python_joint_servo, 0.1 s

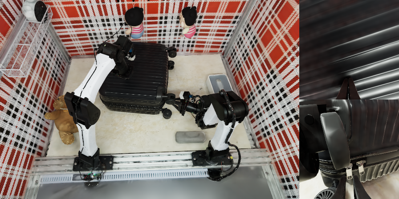R joints 9 107 16 82 -56 -7, 300 -120 104, 44 90 -8, 90 -44 -2, 15. L joints -26 114 123 -83 0 0, 385 119 231, 25 -11 -96, -44 -90 0, 0. Camera -166 17 930, 50 -1 -86, -4 -100 -1
right.servo_j([0.150, 1.869, 0.275, 1.440, -0.974, -0.124])
right.gripper.move(0.015)
left.servo_j([-0.448, 1.989, 2.154, -1.454, 0.000, 0.005])
left.gripper.move(0.000)

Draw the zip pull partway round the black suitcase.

right.gripper.move(0.016)
left.servo_j([-0.449, 2.014, 2.109, -1.504, 0.001, -0.002])
